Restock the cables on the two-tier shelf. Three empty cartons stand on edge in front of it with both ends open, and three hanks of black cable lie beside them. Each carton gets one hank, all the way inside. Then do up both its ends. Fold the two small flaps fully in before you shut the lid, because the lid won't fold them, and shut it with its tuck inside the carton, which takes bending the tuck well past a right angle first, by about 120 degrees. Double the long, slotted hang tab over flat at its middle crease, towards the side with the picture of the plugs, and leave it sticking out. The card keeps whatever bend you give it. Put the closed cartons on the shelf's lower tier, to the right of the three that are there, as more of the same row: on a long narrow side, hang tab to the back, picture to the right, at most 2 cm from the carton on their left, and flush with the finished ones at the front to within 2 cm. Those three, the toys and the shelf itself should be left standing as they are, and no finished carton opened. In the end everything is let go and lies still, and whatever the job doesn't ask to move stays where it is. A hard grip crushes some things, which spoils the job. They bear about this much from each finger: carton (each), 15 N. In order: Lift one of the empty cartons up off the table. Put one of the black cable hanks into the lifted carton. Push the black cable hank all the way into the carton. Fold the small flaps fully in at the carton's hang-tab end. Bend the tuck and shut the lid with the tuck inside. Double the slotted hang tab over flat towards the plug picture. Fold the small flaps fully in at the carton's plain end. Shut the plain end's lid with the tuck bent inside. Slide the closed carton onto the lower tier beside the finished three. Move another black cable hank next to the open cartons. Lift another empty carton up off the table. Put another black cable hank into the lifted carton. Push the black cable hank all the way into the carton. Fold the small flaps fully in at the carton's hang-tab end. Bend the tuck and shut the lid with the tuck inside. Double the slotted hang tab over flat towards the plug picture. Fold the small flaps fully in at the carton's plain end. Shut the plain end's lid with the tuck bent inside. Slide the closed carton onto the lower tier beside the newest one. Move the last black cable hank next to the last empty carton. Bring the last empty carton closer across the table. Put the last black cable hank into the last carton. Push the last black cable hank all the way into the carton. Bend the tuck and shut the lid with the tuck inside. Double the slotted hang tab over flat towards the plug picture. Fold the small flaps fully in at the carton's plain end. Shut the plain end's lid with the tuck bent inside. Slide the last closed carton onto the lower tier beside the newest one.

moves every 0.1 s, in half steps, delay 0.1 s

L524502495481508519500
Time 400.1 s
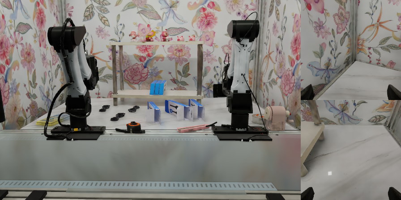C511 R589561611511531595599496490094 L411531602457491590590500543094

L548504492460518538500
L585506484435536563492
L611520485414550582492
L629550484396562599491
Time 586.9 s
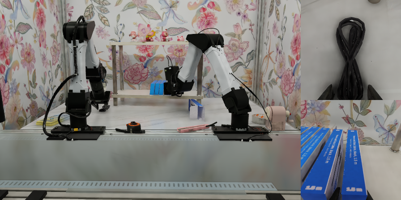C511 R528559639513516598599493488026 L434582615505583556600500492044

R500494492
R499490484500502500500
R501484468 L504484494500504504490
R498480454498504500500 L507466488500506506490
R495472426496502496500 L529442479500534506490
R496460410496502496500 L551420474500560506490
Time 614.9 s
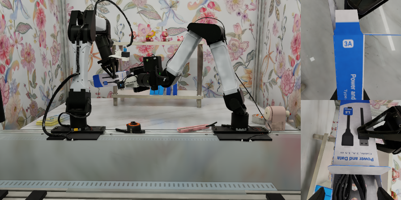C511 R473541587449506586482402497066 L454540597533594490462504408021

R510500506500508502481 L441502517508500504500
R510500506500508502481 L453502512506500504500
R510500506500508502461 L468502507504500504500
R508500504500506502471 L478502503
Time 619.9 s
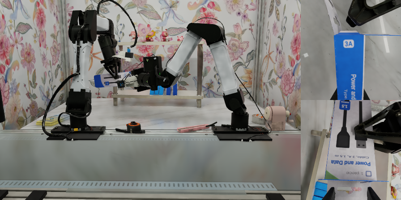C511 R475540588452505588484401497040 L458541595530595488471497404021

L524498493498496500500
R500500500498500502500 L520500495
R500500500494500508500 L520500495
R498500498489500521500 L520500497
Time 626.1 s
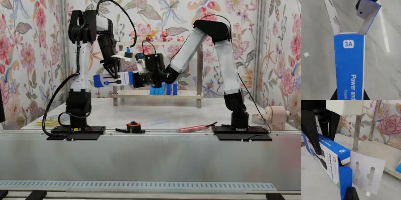C511 R476540586449512585585492552000 L457540595529595489470498405021

R489486517504498506500
R490486510
R492486506
R496486506
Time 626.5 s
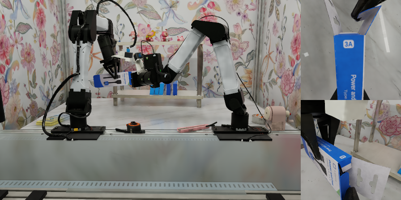C511 R474539587449511585585492552000 L457540595529595489470498405021

R498486506
R498484506
R498484506
R498484506
R498486504
R500490502
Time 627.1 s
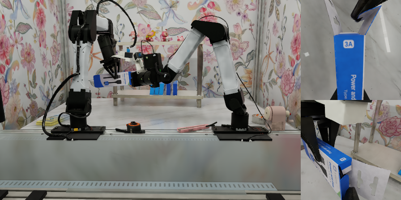C511 R474538588449510585585493552000 L457540596529595490470499405021

R500494502
hold
hold
hold
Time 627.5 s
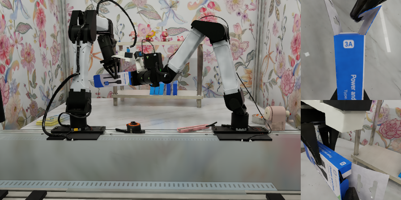C511 R474537588448508585585493553000 L457540596530595490470499405021

hold
R518500491500504500500
R531498481500508500500
R541500468500516498500
R550496460500524498500
R524488453502532498500
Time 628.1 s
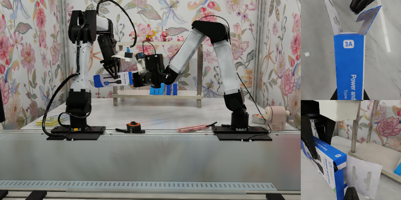C511 R477539586451509587586492550000 L457540596530595490470499405021

R506494454502538498500
R479500469502538498500
R459510484500536498500
R468520501498524496500
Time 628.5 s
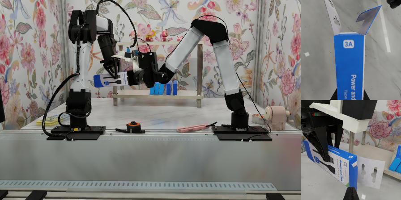C511 R473535579462505592592492539000 L457540596530595490470499405021

R482520509498512496500
R503514516498506496500
R509510520498504496500
R507508522498500498500
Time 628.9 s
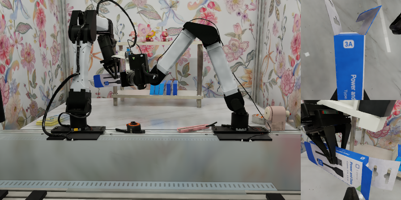C511 R468536580467505594594492534000 L457540596530595490470499405021

R503508522498498498500
R505506516496484500500
R508506508496470500500
R518506507496464500500
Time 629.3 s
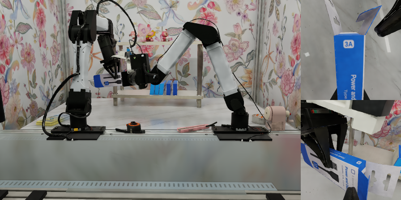C511 R469537584464506593593492537000 L457540596530595490470499405021

R524494507496464502500
R518480507498472506500
R519480511500484504500
R516482509502494504500 L496500498
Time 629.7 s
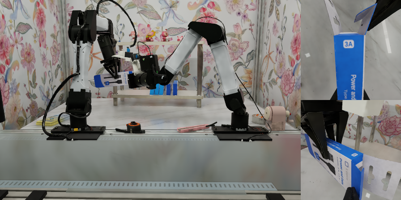C511 R472540586449510585585492552000 L458540596531595490470500404021

R516482507 L496500496
R518482503 L496500494
R518484503 L496500494
R520484503 L496500494
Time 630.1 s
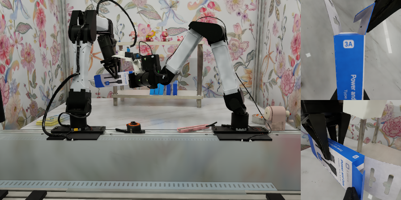C511 R471540586447510584584492554000 L458540596531595490470500404021

R520484503 L496500496
R518486505 L496500496
R514488507 L498500498
R510494508 L498500498
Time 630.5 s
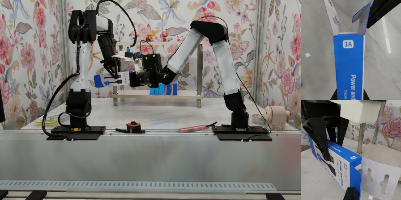C511 R473538586447509584584493554000 L458540596531595490470499404021

R508496506
R506500504
hold
hold
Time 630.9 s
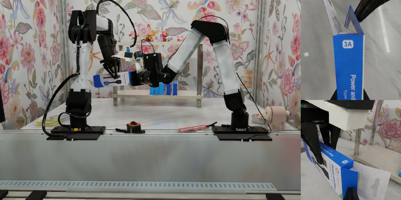C511 R474537587448508585585493552000 L457540595529595489471498404021

L502500504
L502500504
L502500504
L502500504
L500500504
L500500504
L502500504
L502500504
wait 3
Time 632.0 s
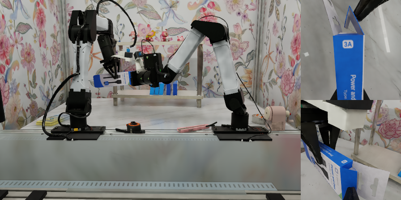C511 R474537587449508586585493552000 L457540595530595489470499404021

hold
R504498502500502500500 L506500500500502498500
R510492506500506502500 L510500498
R510490506502508504500 L514500495500506500500
R510486506502508506500 L518500493500508500500
R506484504502504506500 L520500491498508500500
R500482500502500508500 L518500491498508500500
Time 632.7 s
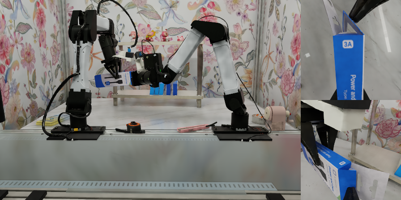C511 R476537588452508587587493548000 L459540595529595489468499405021

R496484498502498508500 L516500491498506500500
R492486496502496506500 L516500489498506500500
R492488496502494506500 L514502491498506500500
R490488496500494504500 L514502491498506500500
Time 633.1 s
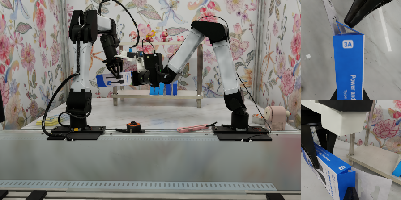C511 R476537588453507588588493547000 L461540595529595489466500406021

R490488496500494504500 L512500491
R488488497500494504500 L510500492
R488488497500494504500 L510500494
R488488497500494504500 L508500494
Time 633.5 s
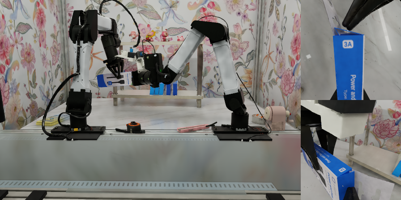C511 R476537588453507588588493547000 L461540594528595489465499406021

R490488496500494504500 L508500494
R490488496500494504500 L508500494
R492488496500496504500 L508500494
R492490496 L506500496
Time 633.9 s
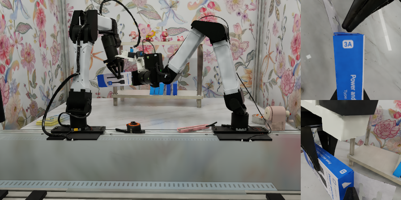C511 R476537588452507588587494548000 L462540594528595489464499407021

R494492498 L504500496
R494494498 L504500498
R494494498 L504500498
R494492498 L504500498
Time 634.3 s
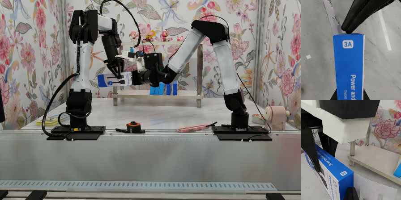C511 R476536588452507587587494548000 L462540594528595488464499407021

R496494498 L504500498
R496494500 L506500496
R498494500 L506502496
R498494500 L506502496
R496494498 L506502498
R496494500 L504502496
R513500485498502496500 L504502498
R529506473496504490500 L504502498
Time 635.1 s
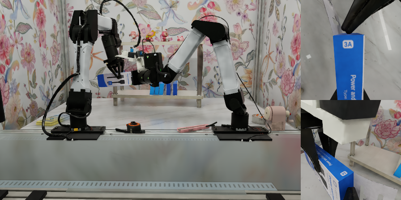C511 R476536588452507587587494548000 L461540594528595489464499407021

R549506470496492494500 L504502498
R563520467494480494500 L500502500
R571546479491472488500 L490504508
R570552491491470486500 L486506511
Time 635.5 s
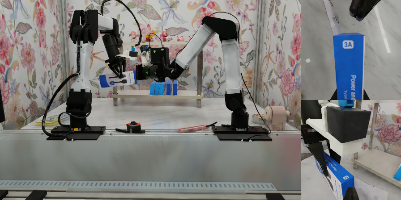C511 R482530583443505582582498557000 L464540592531594486462499407021

R561548517493476488500 L486506511
R554548534495480488500 L488506509
R532552547495492486500 L490506508
R520556549495500484500 L490504508
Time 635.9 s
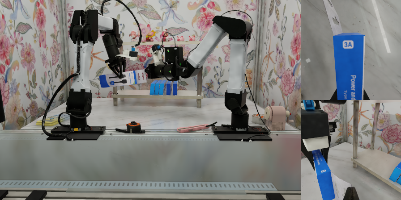C511 R490529588436505577577500564000 L464540592530594486462498407021

R500558534495504484500 L492504506
R487558527495506484500 L496504506
R484554509495508484500 L498502504
R486550497495510484500
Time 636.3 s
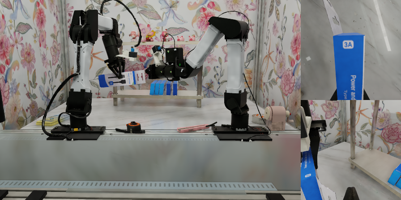C511 R489531594435506576576500565000 L463540593529595488463499407021

R493548480495512484500
R501552470495516484500
R507556470495524482500
R507556468495528482500 L504502498
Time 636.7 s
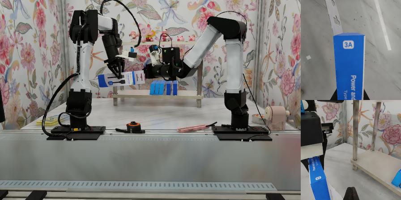C511 R485530589437504577577499564000 L462540593528595488463499407021

R505558478495532482500 L506500498
R504558494495536480500 L506500498
R500560508495536480500 L504500498
R497562512495534480500
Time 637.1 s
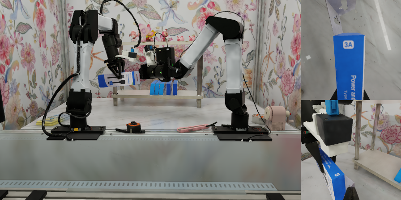C511 R482529585442504581581499558000 L462540594528595488463499407021

R501564514493528480500
R501566514493524480500
R505564512493518480500
R506566510493514480500
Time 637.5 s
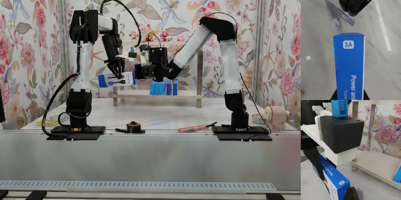C511 R478529586449503586586499551000 L462540593529595488463499407021

R510566508493512480500
R512566505493510480500
R514564505493510480500
R514564503493510480500
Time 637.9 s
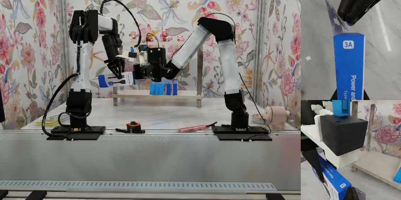C511 R477529587450503586586499550000 L462540593529595488463499407021

R514564503493510480500
R514564503493510480500
R514558503493510482500
R512544499495506486500
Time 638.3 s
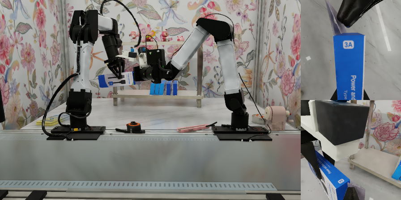C511 R478534587453507588588496548000 L463540593529595488463499407021

R510528500498504492500
R508516498
R504508498
hold
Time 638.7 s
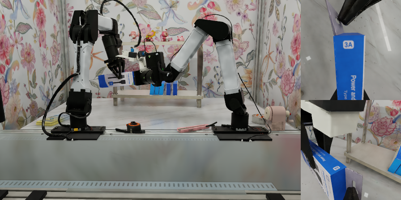C511 R479538587455510589588493546000 L463540593529595488463499407021

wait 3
R498496500
R498496500
R498496500
R498496500
R498496500
R498496500
R498496500
hold
R503498484500500498500
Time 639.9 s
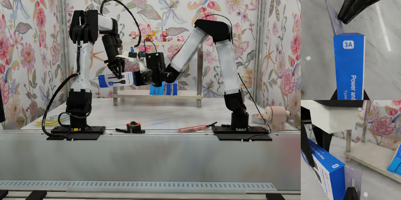C511 R479538587455510589589493546000 L463540593529595488463499407021

R507498470502502496500
R525498473507504478500 L502500502496470502500
R545494488516506461500 L502500506492442504500
R566484505524508449500 L505498514490402506500
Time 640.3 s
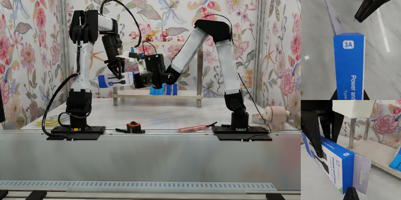C511 R480540583454512588587485547000 L462542593528595486472494404021

R574482509527510439500 L507488524496376508500
R576486504529512433514 L509482532498358510500
R580490502529514429508 L510480536501348512500
R574496489529514425521 L508484542501342512500
